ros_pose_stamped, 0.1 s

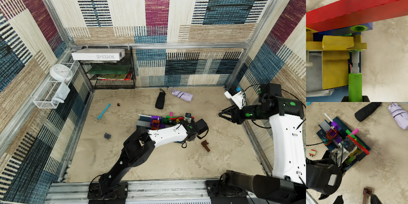R 258 -259 321, 46 55 -70, 60 -77 -21, 32. L 287 -121 72, 51 -8 -86, -20 -98 -3, 14. Camera -109 69 863, 63 0 -78, -2 -100 -1
right_pose: {position: {x: 0.2577, y: -0.2589, z: 0.3207}, orientation: {x: -0.884, y: -0.260, z: -0.325, w: 0.215}}
right_gripper: {position: 0.0320}
left_pose: {position: {x: 0.2874, y: -0.1206, z: 0.0725}, orientation: {x: 0.958, y: -0.103, z: 0.266, w: 0.014}}
left_gripper: {position: 0.0135}

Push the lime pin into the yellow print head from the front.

right_pose: {position: {x: 0.2574, y: -0.2586, z: 0.3205}, orientation: {x: -0.883, y: -0.260, z: -0.325, w: 0.216}}
right_gripper: {position: 0.0323}
left_pose: {position: {x: 0.2828, y: -0.1241, z: 0.0943}, orientation: {x: 0.957, y: -0.108, z: 0.270, w: 0.022}}
left_gripper: {position: 0.0078}
